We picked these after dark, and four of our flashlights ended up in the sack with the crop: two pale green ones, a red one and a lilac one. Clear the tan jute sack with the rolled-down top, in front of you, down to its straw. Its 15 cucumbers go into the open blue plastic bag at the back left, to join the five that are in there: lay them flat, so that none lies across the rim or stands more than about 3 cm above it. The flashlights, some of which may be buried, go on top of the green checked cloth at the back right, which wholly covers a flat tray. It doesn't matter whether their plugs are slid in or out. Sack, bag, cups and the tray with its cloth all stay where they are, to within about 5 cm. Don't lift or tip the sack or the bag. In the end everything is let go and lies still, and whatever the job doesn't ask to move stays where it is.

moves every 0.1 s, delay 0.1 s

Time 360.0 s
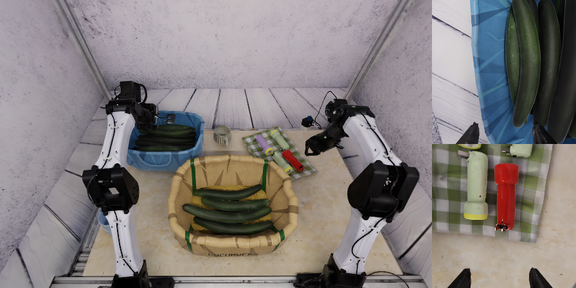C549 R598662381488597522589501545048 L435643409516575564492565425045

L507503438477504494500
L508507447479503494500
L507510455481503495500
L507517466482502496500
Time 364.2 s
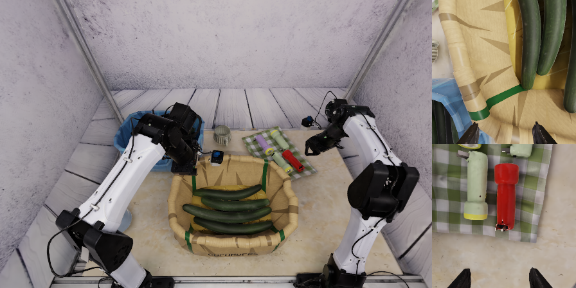C549 R598662381488597522589501545048 L485639343526594522490525404045

L535508453489492505500
L530506459491492505500
L520505471493492505500
L514504481495493505500
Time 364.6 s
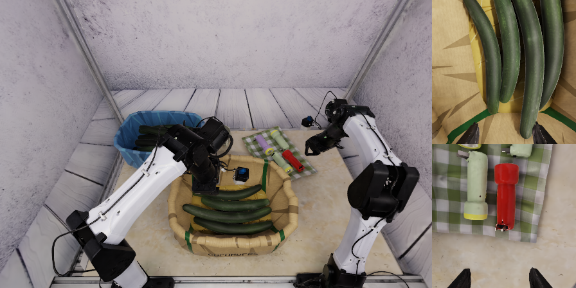C549 R598662381488597522589501545048 L499640326525596512491514401045

L507503492497495504500
L503504499499496505500
L500507503499498505500
L500507504500499505500
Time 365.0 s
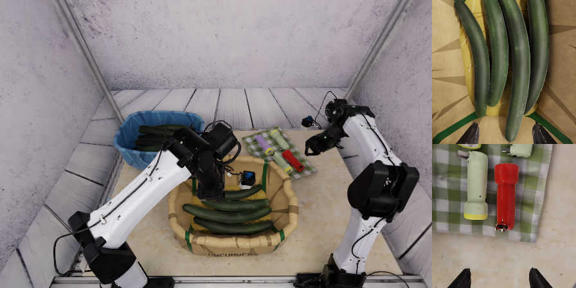C549 R598662381488597522589501545048 L502639322524596510496511401045

L501507505500500505500
L501507504500500505500
L501506504500500504500
L500504502
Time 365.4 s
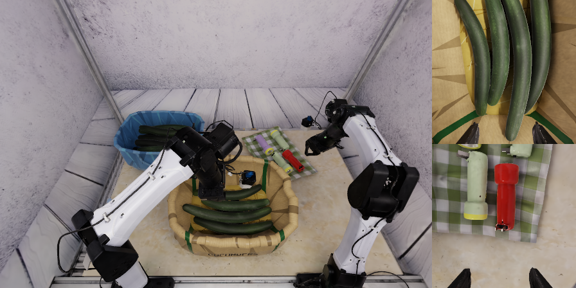C549 R598662381488597522589501545048 L502640323522597510496511401045

hold
hold
hold
hold
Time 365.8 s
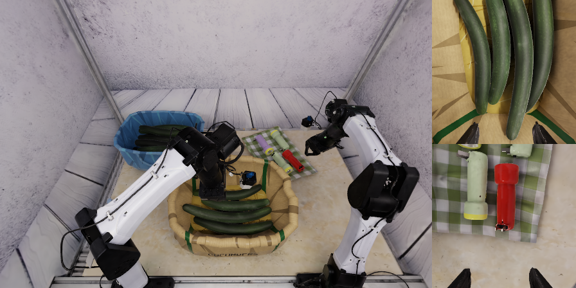C549 R598662381488597522589501545048 L502640323520597510496511401045

hold
L504509500495500502500
L508518501489500504500
L514529502484499504500
L517536500480499503500
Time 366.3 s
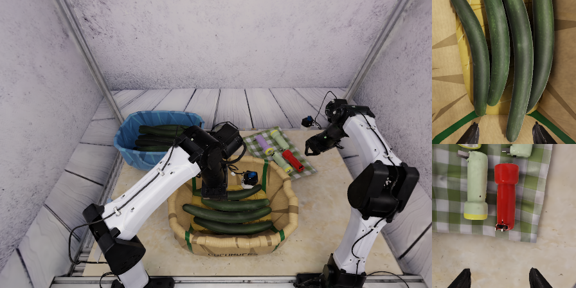C549 R598662381488597522589501545048 L503643324517598506496507400044

L517538497479499501500
L516535497479499499500
L512535493481499501500
L509535489483499503500
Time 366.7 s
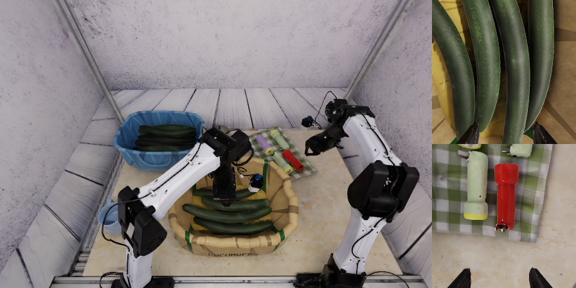C549 R598662381488597522589501545048 L509657325512598487497487401044

L505536484484499507500
L502538480485499509500
L500537480486499510500
L498534480488499509500
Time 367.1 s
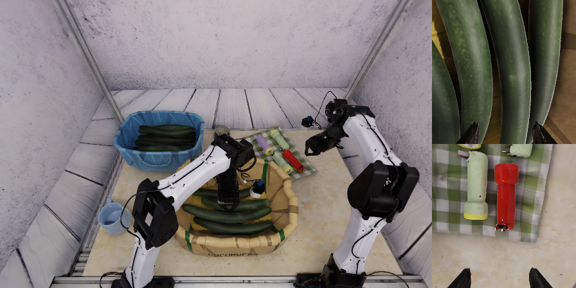C549 R598662381488597522589501545048 L511668323505597474499474403044

L498526485492499505500
L498521487494499503500
L499517489496499501500
L500514490496499500500
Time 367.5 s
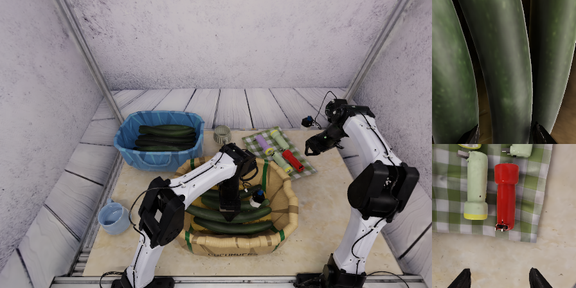C549 R598662381488597522589501545048 L510676320499595469501469405044

L500510492496499500500
L500505494497499499500
L500503495497499499500
L500503495
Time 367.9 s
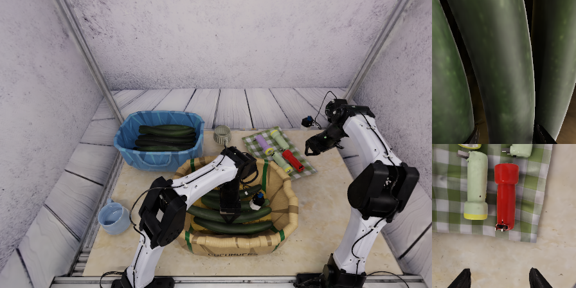C549 R598662381488597522589501545048 L510678319498595468501468405044

L500503495
L500503495
L499502496
L499501497
L499501497
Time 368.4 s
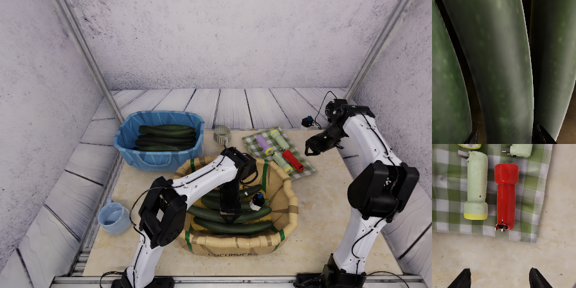C549 R598662381488597522589501545048 L510678318499594467502467406044

L499501497
L499501497
L499501497
L499501497
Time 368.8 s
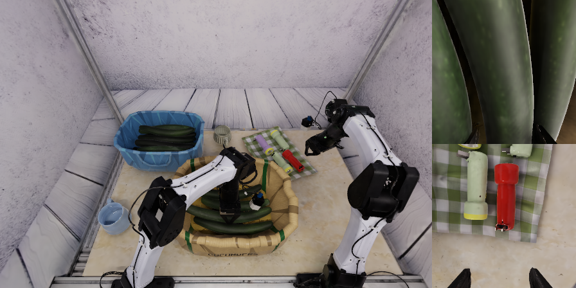C549 R598662381488597522589501545048 L510678318500594467502467406044

L499501497
L499501497
L499501497
L499501497
L499501497499500501494
L499501497499500501494
L499501498500500501488
L499501499500501501488
L499500499500501501488
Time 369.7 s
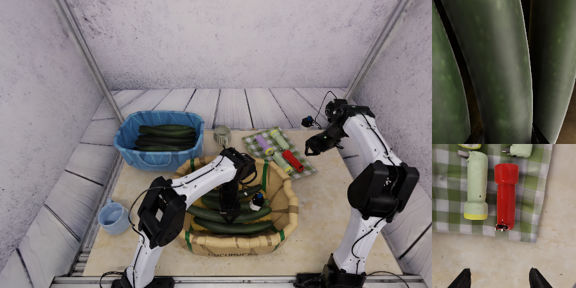C549 R598662381488597522589501545048 L511679318501594466502466406035

L499500498500501501494
L499500498500501501494
L499494499503501501494
L500488499506501500504
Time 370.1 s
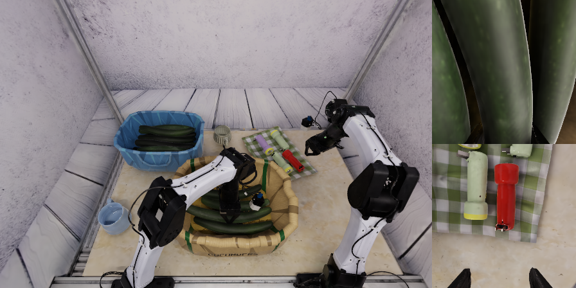C549 R598662381488597522589501545048 L511679318501594466502466406035

L501477500511501499500
L502466500516501497500
L503449501522501495500
L504434502526501492500
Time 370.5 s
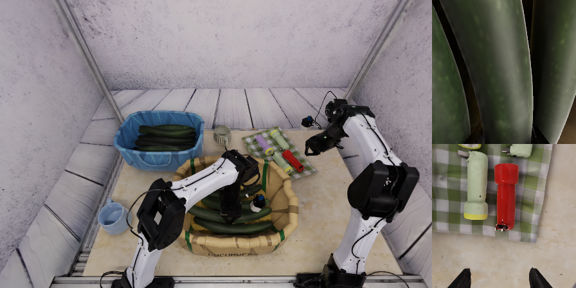C549 R598662381488597522589501545048 L511678317497596473501473404035

L503419505531501489500
L500410509535500488500
L498413513535499488500
L497418515533498489500
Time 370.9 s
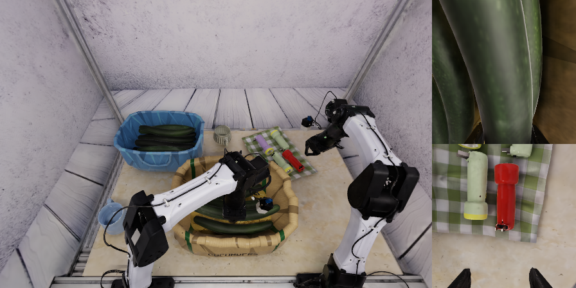C549 R598662381488597522589501545048 L513663315501600497495497400035

L495432515528498491500
L496442516524497491500
L496453516519497491500
L497458516516496491500
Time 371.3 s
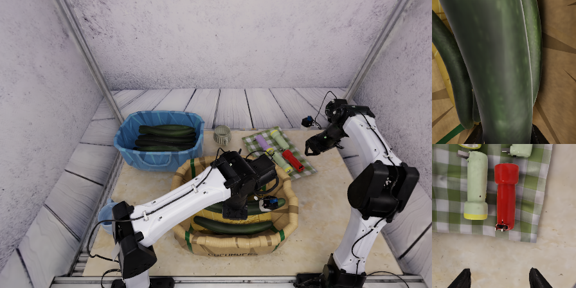C549 R598662381488597522589501545048 L513652315502599513493514401035

L498460515514497490500
L500460515514497489500
L501461514513497489500
L501461514513497489500
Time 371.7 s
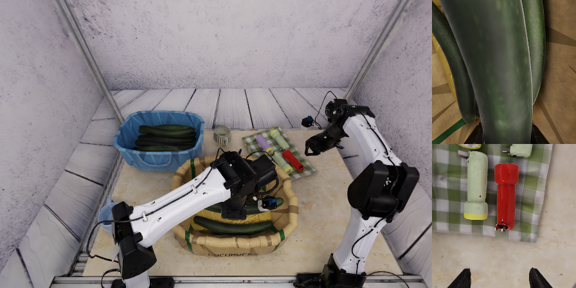C549 R598662381488597522589501545048 L512652315500599515493515401035

L501464512512498489500
L500473509509498492500
L501486506505499495500
L504499505
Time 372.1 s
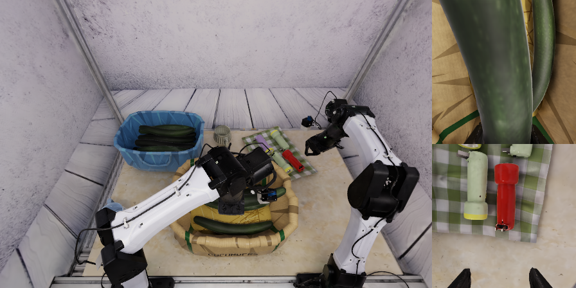C549 R598662381488597522589501545048 L511641317509596525497526403035

L505506503
L505507503
L504507503
L504507502
